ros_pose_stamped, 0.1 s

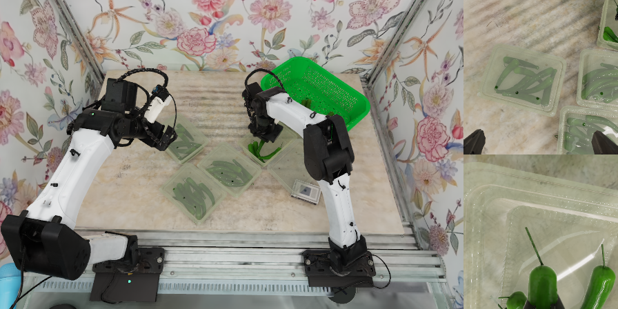R 419 -110 41, 15 -13 -98, -58 -81 2, 11. L 318 211 230, 51 -33 -80, -55 -84 -1, 90. Camera -148 13 885, 51 0 -86, 1 -100 1
right_pose: {position: {x: 0.4190, y: -0.1103, z: 0.0409}, orientation: {x: 0.948, y: -0.303, z: 0.090, w: 0.040}}
right_gripper: {position: 0.0113}
left_pose: {position: {x: 0.3175, y: 0.2112, z: 0.2297}, orientation: {x: 0.908, y: -0.271, z: 0.307, w: 0.088}}
left_gripper: {position: 0.0895}

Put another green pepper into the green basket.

right_pose: {position: {x: 0.4211, y: -0.1094, z: 0.0488}, orientation: {x: 0.949, y: -0.300, z: 0.095, w: 0.033}}
right_gripper: {position: 0.0106}
left_gripper: {position: 0.0899}
